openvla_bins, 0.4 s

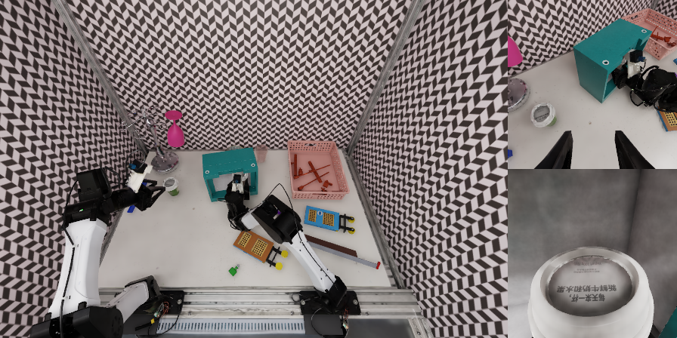R -64 54 1017, 8 -72 69, 100 5 -5, 51. L -324 59 723, 50 -23 84, 82 43 -37, 39. Camera 878, -1 -64 -77

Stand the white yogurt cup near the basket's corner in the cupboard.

128 128 128 128 128 128 171 128 128 128 128 128 128 106
